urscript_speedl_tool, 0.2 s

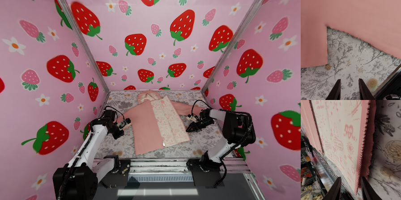R 312 744 282, -69 70 -18, 68 72 15, 34. L -218 686 245, 21 97 14, 62 -2 -78, 30. Camera 799, 0 77 64, 100 0 0

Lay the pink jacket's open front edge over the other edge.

speedl(in_tool([0.009, 0.010, 0.048, -0.03, -0.03, -0.03]), a=5) # right
rq_move(173) # right
speedl(in_tool([0.000, 0.000, 0.000, 0.00, 0.00, 0.00]), a=5) # left
rq_move(177) # left
